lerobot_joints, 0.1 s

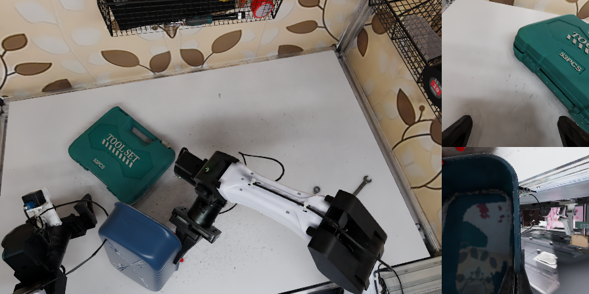R joints 42 122 92 -67 -70 87, 177 75 142, -67 67 -33, -72 -69 5, 3. L joints 9 88 21 32 10 -3, 361 332 52, 85 -5 -53, 4 -99 16, 94. Camera 136 -1 774, 39 -9 -92, -21 -98 1
{"right_j1.pos": 42.4, "right_j2.pos": 122.2, "right_j3.pos": 92.4, "right_j4.pos": -67.1, "right_j5.pos": -69.8, "right_j6.pos": 86.9, "right_grip.pos": 3, "left_j1.pos": 9.0, "left_j2.pos": 87.5, "left_j3.pos": 20.8, "left_j4.pos": 32.3, "left_j5.pos": 10.1, "left_j6.pos": -3.2, "left_grip.pos": 100}

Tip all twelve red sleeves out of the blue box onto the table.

{"right_j1.pos": 43.2, "right_j2.pos": 121.7, "right_j3.pos": 92.9, "right_j4.pos": -68.4, "right_j5.pos": -74.7, "right_j6.pos": 88.1, "right_grip.pos": 0, "left_j1.pos": 9.0, "left_j2.pos": 87.5, "left_j3.pos": 20.8, "left_j4.pos": 32.3, "left_j5.pos": 10.1, "left_j6.pos": -3.2, "left_grip.pos": 100}
